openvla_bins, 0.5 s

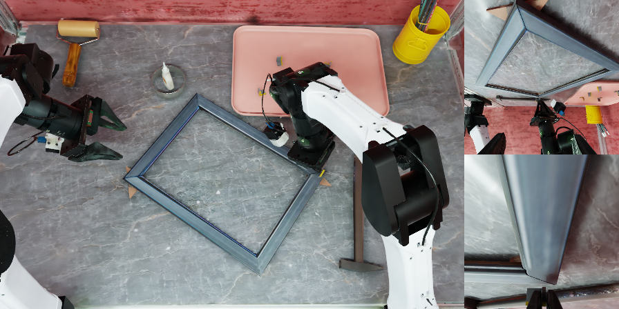R 186 25 859, 30 57 77, 56 -75 34, 2. L -218 -25 755, 65 31 69, 0 -91 40, 54. Camera 836, 1 -40 -92

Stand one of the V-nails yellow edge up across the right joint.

128 128 128 128 128 128 0 128 128 128 128 128 128 156
